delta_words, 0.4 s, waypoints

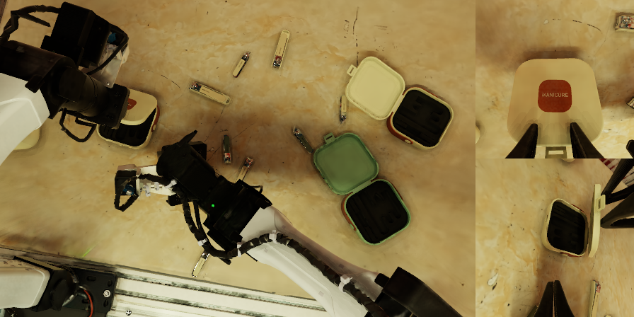R -131 687 130, -57 67 48, 8 -53 84, 0. L -222 663 211, 4 99 13, 95 0 -31, 32. Camera 767, 0 98 18, 100 0 0

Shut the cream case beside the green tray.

R right 12 up 38 near 10 tipaway 4 tipleft 5 L left 5 down 35 near 15 tipaway 3 ccw 1 tipright 1
